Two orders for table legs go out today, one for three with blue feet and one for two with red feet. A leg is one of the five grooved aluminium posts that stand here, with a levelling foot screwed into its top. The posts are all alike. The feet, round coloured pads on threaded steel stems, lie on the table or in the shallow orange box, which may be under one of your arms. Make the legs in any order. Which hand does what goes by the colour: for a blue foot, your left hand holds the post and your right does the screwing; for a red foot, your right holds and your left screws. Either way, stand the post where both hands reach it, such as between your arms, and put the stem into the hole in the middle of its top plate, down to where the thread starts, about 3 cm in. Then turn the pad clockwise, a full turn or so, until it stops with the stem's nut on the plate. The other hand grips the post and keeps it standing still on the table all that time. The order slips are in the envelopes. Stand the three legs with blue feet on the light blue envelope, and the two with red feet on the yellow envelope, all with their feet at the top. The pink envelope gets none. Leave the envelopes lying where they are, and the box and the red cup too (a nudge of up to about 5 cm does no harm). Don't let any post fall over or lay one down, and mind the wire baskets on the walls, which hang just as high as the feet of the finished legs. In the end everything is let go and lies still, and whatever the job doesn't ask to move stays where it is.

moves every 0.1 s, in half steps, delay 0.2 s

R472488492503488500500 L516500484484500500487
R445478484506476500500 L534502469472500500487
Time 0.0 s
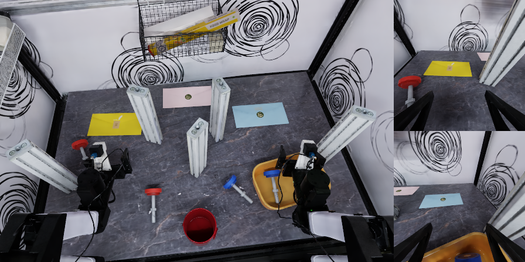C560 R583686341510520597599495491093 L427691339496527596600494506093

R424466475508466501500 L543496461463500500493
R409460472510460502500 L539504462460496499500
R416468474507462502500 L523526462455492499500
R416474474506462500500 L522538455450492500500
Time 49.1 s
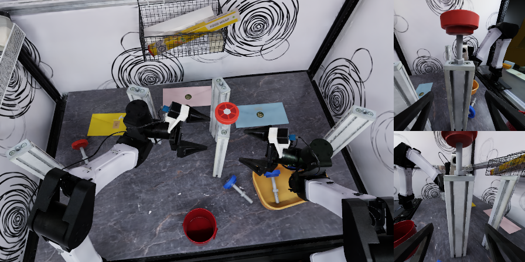C560 R533658329403496525525500597089 L508650333600499491491497400092

R525490508503528500500 L493536495
R525488511503528500500 L493532495
R525488511504526502500 L495530494
R526492509503526500500 L495530494
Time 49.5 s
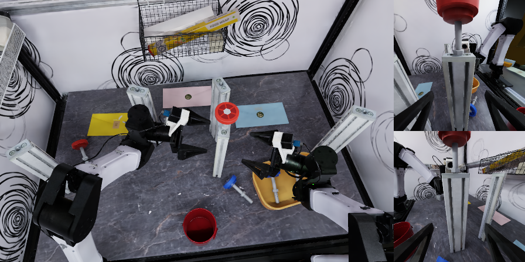C560 R537660328407497536536501593089 L508654333600499490490499400092

R526490509504526502500 L496532493
R525486508504526502500 L495534494
R519484507504522502500 L495528494
R515482508506516500500 L493522495
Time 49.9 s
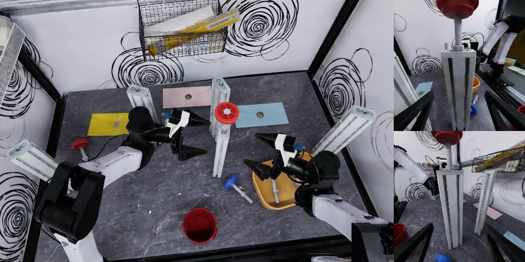C560 R539661328411498545545502589089 L508656334600498490490500400092

R512480508507512502500 L494518492
R509482508507508502500 L492518494
R509482505507506502500 L492518494
R508480504507506502500 L493518495
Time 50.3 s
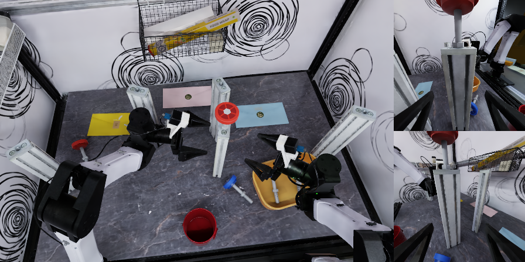C560 R540661328413498549549502587089 L508657334600498490490500400092

R505482503507506502500 L495514494
R503482500506504500500 L497510497
R500488500 L497504497
R500496500
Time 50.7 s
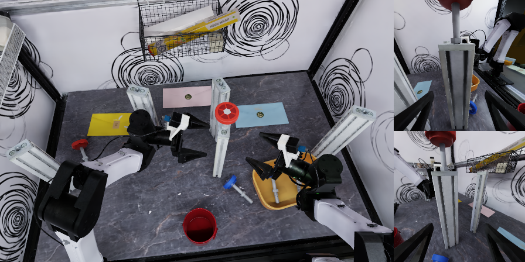C560 R541660329415497552552500585089 L508659333599499490490499401092

hold
hold
hold
hold
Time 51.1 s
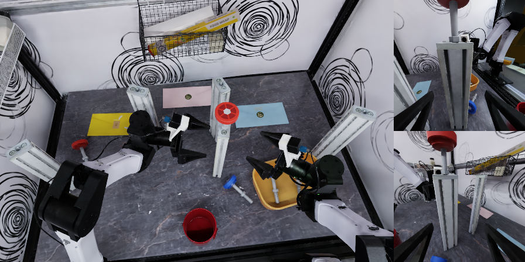C560 R542659329415496552553499585089 L508659332599498489489500401092

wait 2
L525496505
L549492509
L566490507
L576488504
L564490504
L549492509503494500500
L530494514503492500500
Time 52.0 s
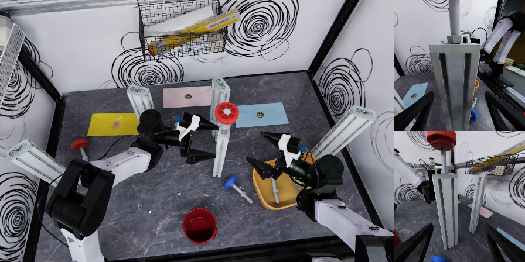C560 R542659329415497553553499585089 L515659332599499487487498401092

L519492513503494500500
L515492511504494499500
L513490510506496498500
L514490507507496499500
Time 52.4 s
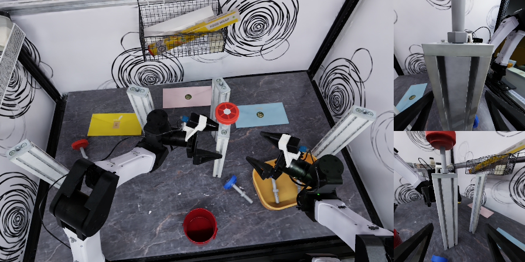C560 R542659329415497553553500585089 L519659332599499488488496401092

L514490507507498499500
L511490504506498498460
L507492502504500499460
L503498500502500499465
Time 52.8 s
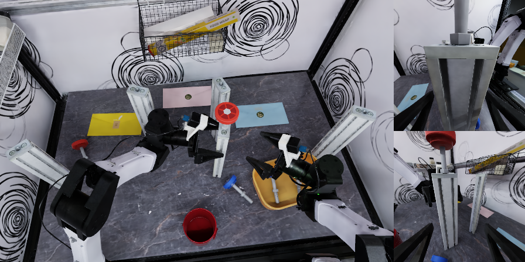C560 R542659329415497553553500585089 L520659333599499489489497401083

L501500502500500500479
L501500502500500500479
L501500502500500500479
hold
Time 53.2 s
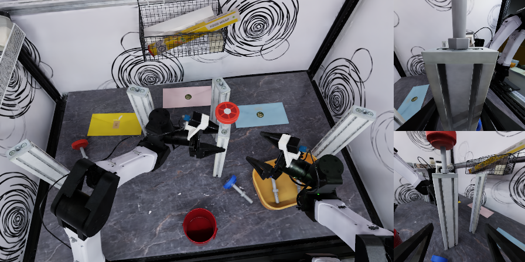C560 R542659329415497553553500585089 L521658333599499489489498401061

hold
L500482500
L500464500
L500448500
L497430500
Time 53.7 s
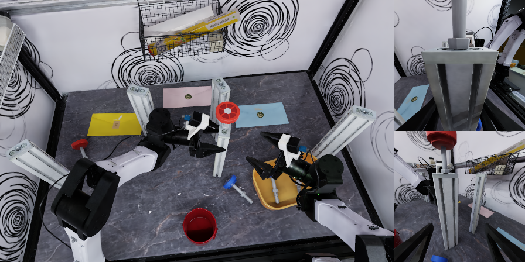C560 R542659329415497553553500585089 L521658333599499489489498401061

L493432495
L492434491506500495490
L491434486510502494490
L490434485510502494490
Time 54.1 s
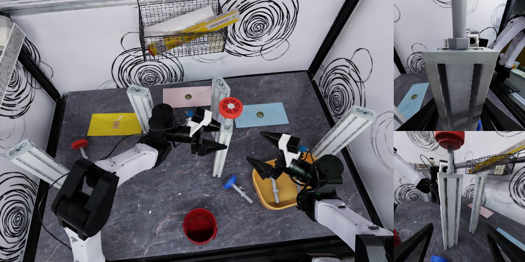C560 R542659329415497553553499585089 L522658335600502491491494401061

L490434485510502494490
L490434485512502493490
L493436485514502491490
L493438488515502490490
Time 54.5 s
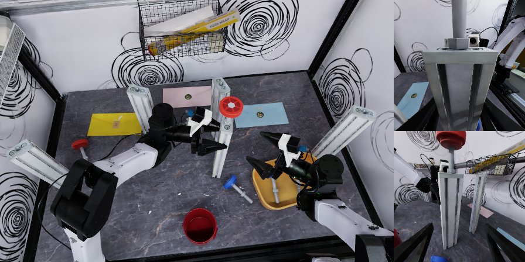C560 R542659329415497553553499585089 L522658335600503491491492401061

L493440488518502490490
L494446490519502489490
L496458493518502490490
L499478496513502494490
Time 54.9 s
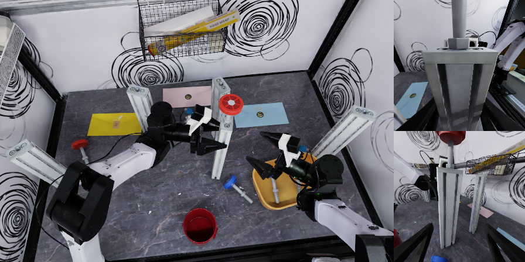C560 R542659329415497553553499585089 L522655334600502491491490401061

L501494502507500496490
L501500504
L501500504
L501502504
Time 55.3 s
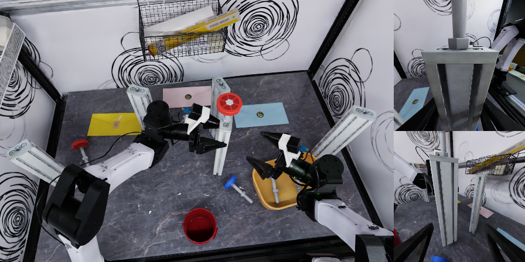C560 R542659329415497553553499585089 L521650332599499490490497401061

L501504504
L502506506
L501506504
R493510495498506488490 L475496505503490500490
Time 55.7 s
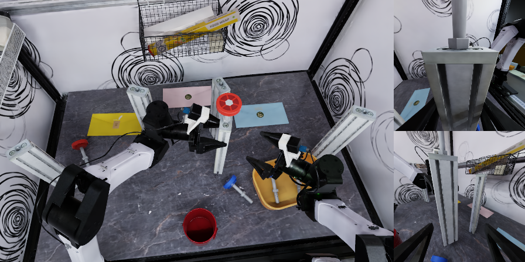C560 R542659329415497553553499585089 L521649332599499490490498401061

R487520490496514477490 L451486504506480498490
R487524488496520470494 L426478505509470498490
R487530488494522465500 L407468508515462496490
R495540497491522468500 L421464512516464494490
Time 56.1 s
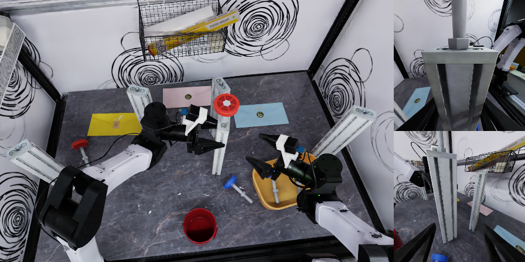C560 R540660328416501555555498584080 L518650332600499493493497400061

R497550500486522468500 L425472513515462496490
R497550497486522465500 L423484515510460497490
R499538496490518469500 L432498513504464499490
R499534493491518468500 L423498517504462499490
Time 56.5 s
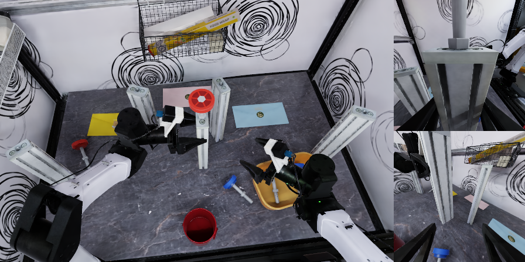C560 R538662326421512560560493580080 L506644333600497509509502400061

R501538492489520465500 L419494521504458499490
R501532492490518469500 L429496518504462499490
R504530492489518468500 L425494519504460499490
R505532493487518466500 L420494520504458499490
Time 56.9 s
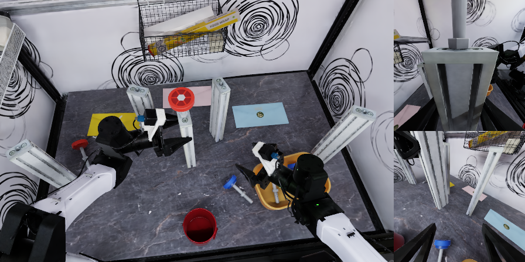C560 R535667325429529565564488576080 L493643334596496528528503404061

R504528492490514469500 L429502518503462500490
R505528491490514469500 L421502522503458500490
R507532489487516466500 L419502521503456500490
R505526491488514471500 L430504519500462500490
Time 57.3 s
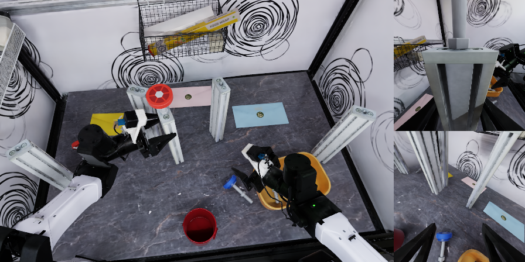C560 R534671323438542566567483573080 L482641336590495544545505411061

R506528492486514470500 L423502523503460500490
R508536491481514469500 L417498525503456500490
R505532491484512472500 L429502521503462500490
R505532488481512471500 L423500523504458499490
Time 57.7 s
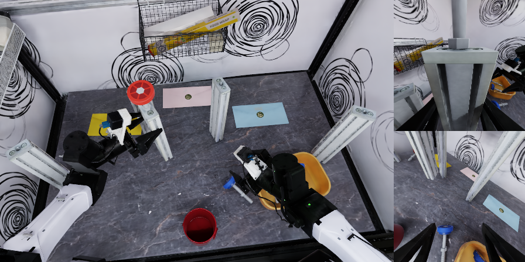C560 R533674322448554566568479571080 L471639338580494559560505420061

R508534488478512471500 L419496528506458500490
R508528488482512476500 L431498524506464500490
R508530485479510475500 L421492530507458499490
R509534482475510474500 L418488533510456499490
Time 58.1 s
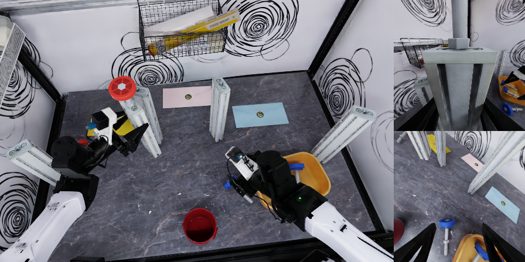C560 R531678320458567562567477570080 L460639341568493573573504432061

R507526486478510477500 L431490527508462501490
R504530483477510475500 L423486533510458499490
R508532478474508475500 L419482537511456501490
R507528481476506478500 L429480531511462501490
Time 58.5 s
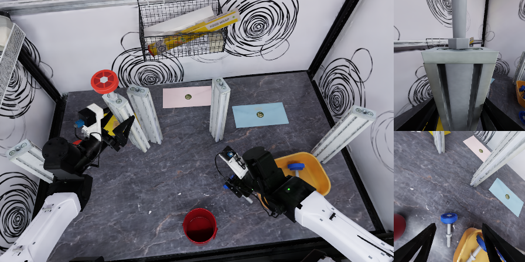C560 R530682319468577555567477571080 L449638345554493584584503447061

R509530479474508478500 L421476540513458500490
R508532475472508476500 L418474548513456500490
R505528478475506479500 L429472546514462501490
R506534476473504481500 L422464553516458500490
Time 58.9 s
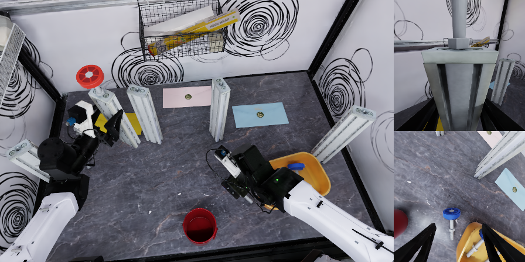C560 R530685318478586546567479571080 L440638349538492592593502462061

R509538474470506480500 L416452555521456500490
R508534478475504482500 L428446548523462502490
R506532479478502487500 L420444551523458502490
R506530482484500490500 L417440554524454501490
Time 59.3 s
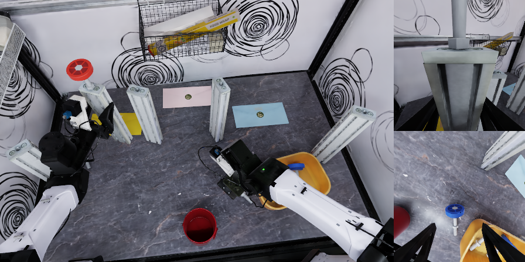C560 R529690317486592536567482572080 L430641356521495598598500479061

R504522483486500493500 L429436549525460502490
R503516487491500495500 L425438550525458502490
R503508487492500496500 L422438553525456502490
R504504489 L431438548525462502490
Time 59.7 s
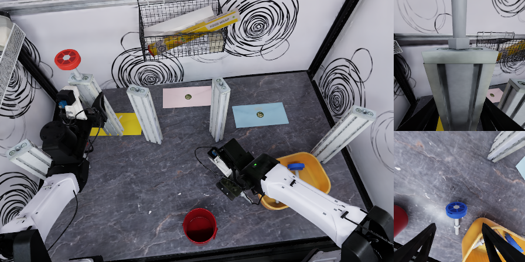C560 R529694316491595530567483572080 L420641363502496600600499498061

R504504489 L426438552525460502490
R504504489 L423440552525458502490
R502504490 L429440549527462504490
R502504493 L430450551527464504490
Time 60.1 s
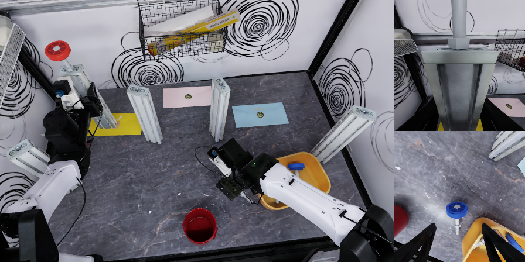C560 R529694316492595529567484572080 L411641371485496599599498515061

R500502494 L433458551529468504490
L447474542529476504490
L461488528528484505490
L476492509526490507490
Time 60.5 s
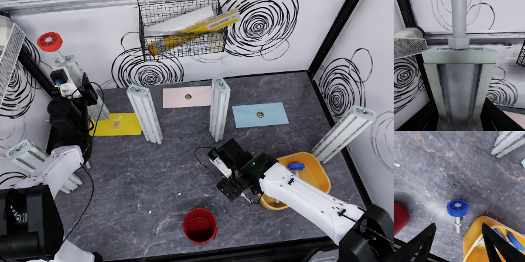C560 R530695315492596527567485573080 L403642380470495595595497530061

L485488504526494507490
L492482499526496507490
L492484496524498506490
L491496495515496506490
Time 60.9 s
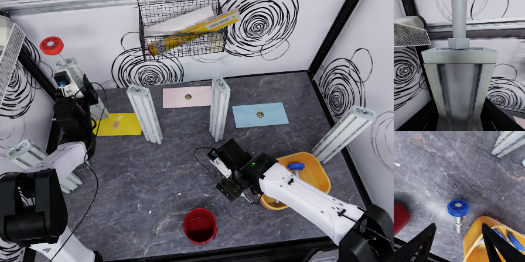C560 R530695315492596527567485573080 L400649384466494594594497534061

L491512495509496505490
L489526496503494503490
L487534497500494503490
L486532499498494501490
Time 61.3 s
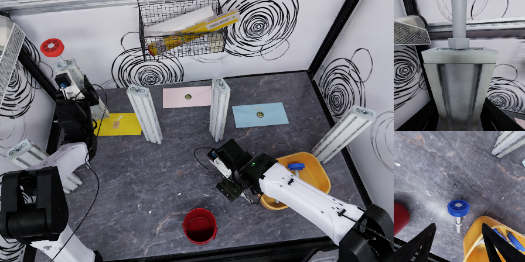C560 R529695315492596527567485573080 L399650384465493594594497534061

L487522497
L487522497500496503490
L487522497500496503490
L487524497498496501490
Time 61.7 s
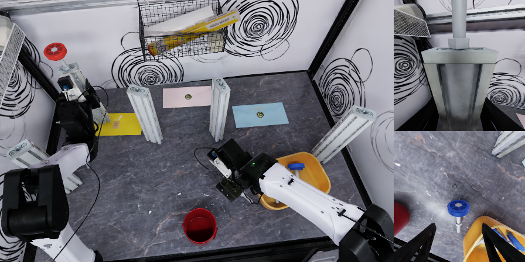C560 R529695315492596527567485573080 L399654384464497593593498536061

L487528497498496501490
L487530497497494503490
L487532497496494501490
L489526499
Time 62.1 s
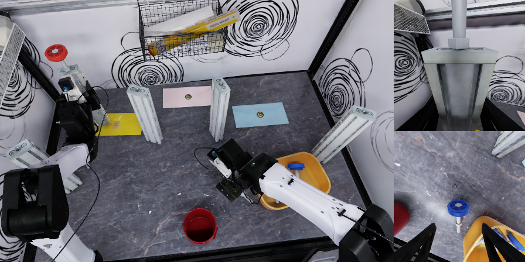C560 R529695315492596527567485573080 L398657383464500593593498536061

L489522499
L489522499
L490522498
L490522498
L490522498
L492522499
L492520499
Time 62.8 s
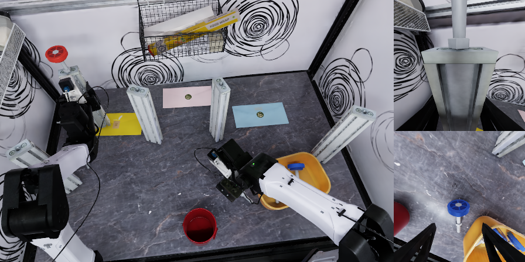C560 R530695314493596527567485573080 L398658383463501593593499537061

L494520500
L497520500
L497520500493500501490
L500520500493500501490
